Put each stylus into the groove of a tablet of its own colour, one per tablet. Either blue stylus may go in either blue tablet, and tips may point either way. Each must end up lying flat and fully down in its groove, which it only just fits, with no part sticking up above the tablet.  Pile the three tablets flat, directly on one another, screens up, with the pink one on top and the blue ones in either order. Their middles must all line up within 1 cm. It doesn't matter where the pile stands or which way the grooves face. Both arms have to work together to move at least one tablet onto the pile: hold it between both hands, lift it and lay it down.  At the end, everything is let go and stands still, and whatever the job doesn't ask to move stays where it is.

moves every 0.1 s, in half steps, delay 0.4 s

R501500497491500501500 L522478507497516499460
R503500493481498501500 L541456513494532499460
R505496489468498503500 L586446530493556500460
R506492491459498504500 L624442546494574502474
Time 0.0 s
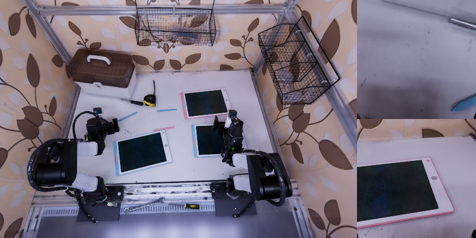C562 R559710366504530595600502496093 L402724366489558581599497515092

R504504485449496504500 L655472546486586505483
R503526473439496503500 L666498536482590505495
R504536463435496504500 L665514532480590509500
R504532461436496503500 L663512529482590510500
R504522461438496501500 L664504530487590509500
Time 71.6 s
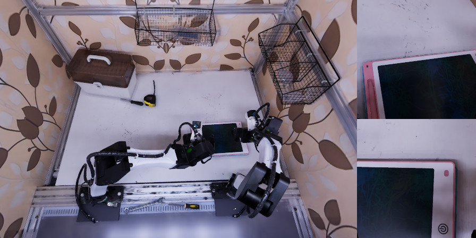C562 R577714348479578559598517513093 L526705338535554577593472478093

L498504501
L498504501
L498504501
L498504501
L498504501
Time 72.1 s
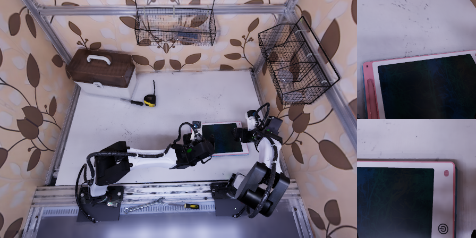C562 R577714348479578559598517513093 L526705338535554577593472478093

L498504501
L498504501
L498504501
L498504501
L498504501
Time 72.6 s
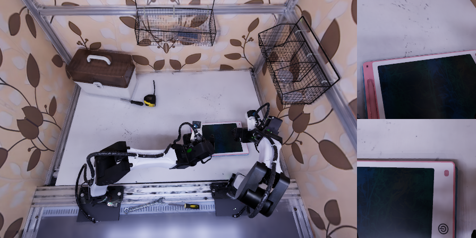C562 R577714348479578559598517513093 L526705338535554577593472478093

L500504500
L500504500
done
